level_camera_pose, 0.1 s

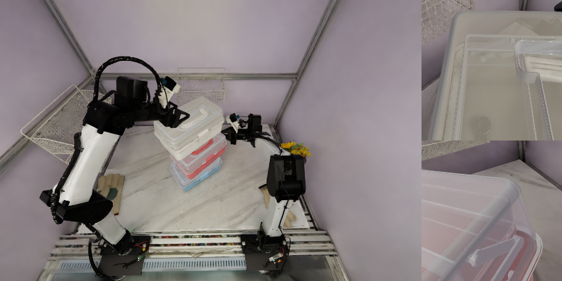R 55 579 522, -96 19 22, 25 17 95, 0. L -114 363 440, 63 48 61, 70 -1 -72, 71. Camera 801, 1 77 63, 100 -1 0
R514645380404519522525517595000 L471591360563548561570499428071

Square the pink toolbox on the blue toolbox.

R510643377404518520523519595000 L471590360563547561570500428030
